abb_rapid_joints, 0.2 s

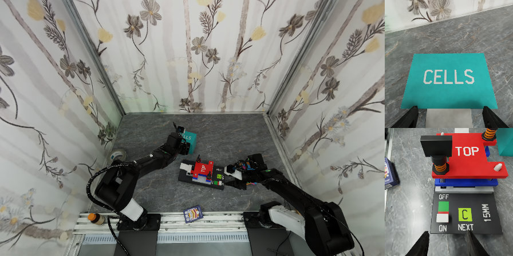R joints 14 61 24 -27 -43 -53, 179 -142 89, 15 74 -65, 98 -21 -2, 46. L joints -30 91 49 5 -9 -8, 391 104 129, 75 -27 -60, -34 -94 0, 80. Camera -130 52 908, 63 -1 -78, -2 -100 0
T_ROB_R: MoveAbsJ [14.3,60.7,24.5,-26.9,-43.3,-53.2], vmax, fine, tool0;
T_ROB_R: g_MoveTo 45.7;
T_ROB_L: MoveAbsJ [-30.1,91.1,48.8,4.8,-8.9,-7.7], vmax, fine, tool0;
T_ROB_L: g_MoveTo 80.0;

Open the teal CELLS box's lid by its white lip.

T_ROB_R: MoveAbsJ [14.3,60.7,24.5,-26.9,-43.3,-53.1], vmax, fine, tool0;
T_ROB_L: MoveAbsJ [-30.0,91.6,47.2,6.2,-8.8,-8.0], vmax, fine, tool0;
T_ROB_L: g_MoveTo 79.1;
